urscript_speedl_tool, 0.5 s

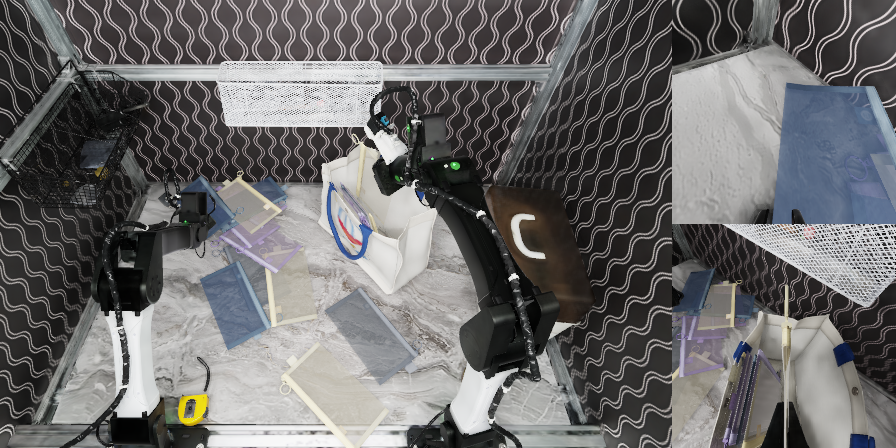R 93 554 606, -41 58 71, 80 -14 58, 2. L -420 868 705, -38 64 66, 70 -26 66, 17. Camera 885, 0 78 63, 100 0 0

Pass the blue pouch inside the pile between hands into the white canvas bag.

speedl(in_tool([-0.083, -0.019, 0.096, 0.01, -0.22, 0.01]), a=5) # right
rq_move(255) # right
speedl(in_tool([0.040, 0.014, -0.041, -0.01, 0.01, -0.01]), a=5) # left
rq_move(255) # left
